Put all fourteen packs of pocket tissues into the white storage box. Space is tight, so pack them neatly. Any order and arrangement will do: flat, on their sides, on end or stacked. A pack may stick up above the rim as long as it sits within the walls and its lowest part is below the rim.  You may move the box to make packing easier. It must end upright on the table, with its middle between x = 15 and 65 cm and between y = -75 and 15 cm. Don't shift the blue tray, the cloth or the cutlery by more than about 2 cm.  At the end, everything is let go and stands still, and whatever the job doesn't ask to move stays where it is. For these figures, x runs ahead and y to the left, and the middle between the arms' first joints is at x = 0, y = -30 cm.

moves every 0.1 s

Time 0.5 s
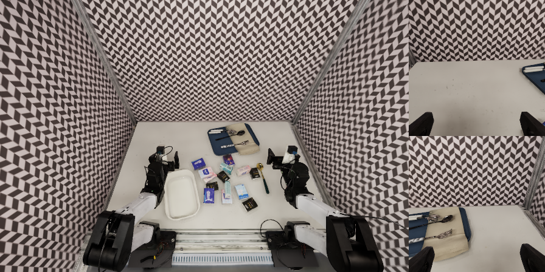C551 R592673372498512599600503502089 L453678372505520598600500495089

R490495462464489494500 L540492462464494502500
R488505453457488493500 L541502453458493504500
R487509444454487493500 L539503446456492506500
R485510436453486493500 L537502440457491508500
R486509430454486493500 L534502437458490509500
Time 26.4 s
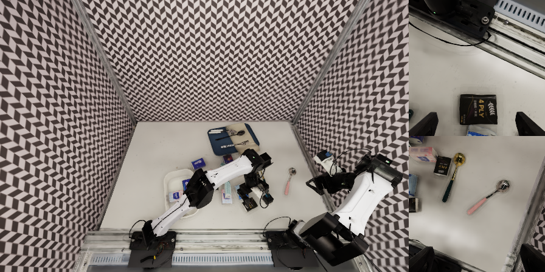C551 R615667328479588544592503538089 L556702315522584451410498456080

L499521501518500508500
L500536504517499507500
L498536509512497504500
L503521515511497499500
L508504515509497495500
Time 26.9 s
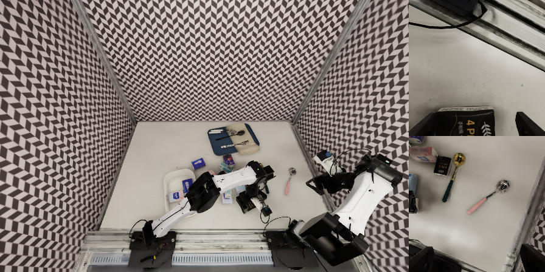C551 R615667328479588544592503538089 L554716312510591459410491457080

L508497513508498494500
L505497512506498496500
L503497511505498496500
L503497510505498496500
L501499509505498497500
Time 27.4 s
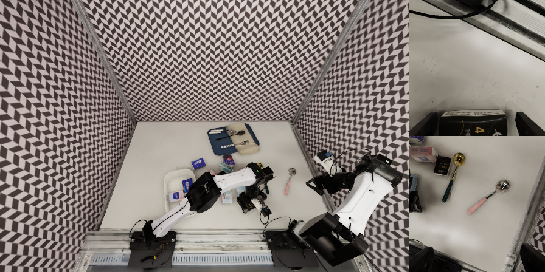C551 R615667328479588544592503538089 L555720313513591462410495457080

L501497508505498497500
L502496509505498497500
L502497509505498497500
L501498509504498498500
L500498509504498499500
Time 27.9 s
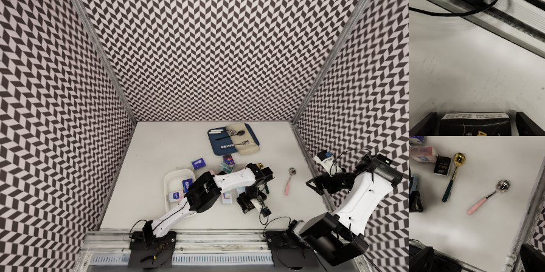C551 R615667328479588544592503538089 L556721313515591462410496457080

L499499508504498499500
L499498508504498499500
L499498508504498499500
L499498508504498499500
L499498507504498500500
